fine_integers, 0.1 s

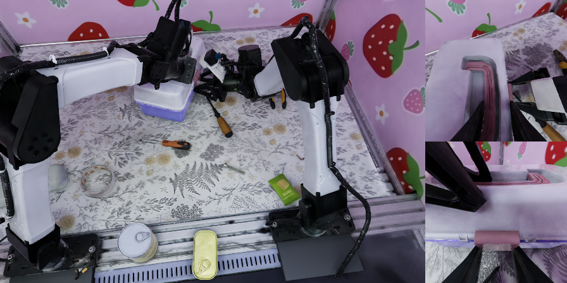R 453 -76 50, 35 89 -31, 93 -37 -1, 46. L 447 -36 130, 66 -28 -70, -43 -90 -4, 40. Camera -132 -45 697, 50 -6 -86, -12 -99 0
45332,-7647,5036,-17525,-11812,-12617,4562,44735,-3634,12991,27054,-6283,11503,3982

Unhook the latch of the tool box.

45233,-8048,5261,-18340,-12304,-11982,3482,44774,-3505,13080,27078,-6222,11527,3600
